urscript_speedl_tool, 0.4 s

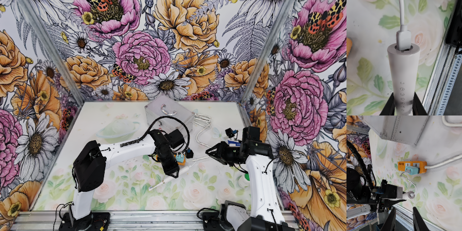R 163 657 353, -68 63 38, 65 76 -10, 24. L 14 773 307, 34 90 -27, 27 -37 -89, 23. Camera 868, 1 76 65, 100 -1 0

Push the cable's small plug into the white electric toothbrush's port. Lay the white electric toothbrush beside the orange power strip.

speedl(in_tool([0.088, -0.076, 0.080, -0.01, 0.07, -0.55]), a=5) # right
rq_move(190) # right
speedl(in_tool([-0.009, -0.021, 0.035, 0.50, -0.13, -0.14]), a=5) # left
rq_move(223) # left
